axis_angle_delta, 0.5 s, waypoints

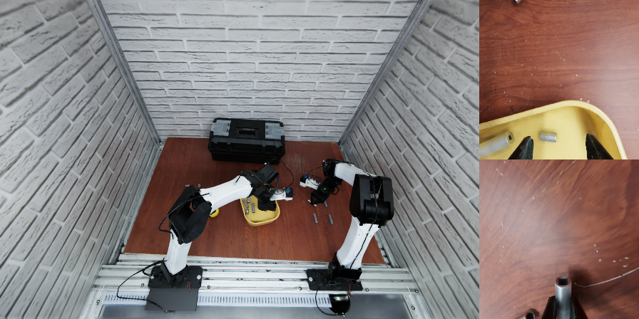R 328 -302 23, -14 25 -96, 67 -69 -28, 11. L 272 -83 107, 3 -50 -87, -100 3 -5, 46. Camera -113 66 891, 63 0 -78, 1 -100 1

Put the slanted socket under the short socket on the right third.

right position: 0.3 0.0 -0.3; rotation: -0.12 -0.99 -0.05 0.7; gripper: 0.4
left position: 0.2 -0.2 -0.1; rotation: 0.51 -0.81 0.28 0.9; gripper: 4.6
